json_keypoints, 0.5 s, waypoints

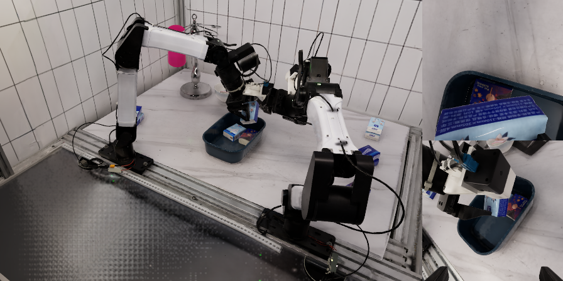R 194 -139 239, 45 68 -57, 56 -72 -41, 75. L 280 -20 154, 31 -35 -88, -94 -22 -25, 65. Camera -589 -391 718, 69 41 -59, 52 -86 1
{"right": {"points": [139.8, -220.3, 307.7, 167.6, -104.4, 258.1, 221.1, -172.9, 219.3]}, "left": {"points": [242.3, 22.2, 259.5, 239.9, -29.3, 143.1, 320.4, -10.2, 164.2]}}

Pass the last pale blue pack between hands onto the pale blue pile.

{"right": {"points": [188.5, -221.2, 308.4, 214.6, -97.3, 282.5, 243.1, -155.2, 211.7]}, "left": {"points": [252.9, 40.5, 263.5, 258.0, -56.4, 183.5, 325.7, -24.5, 184.3]}}
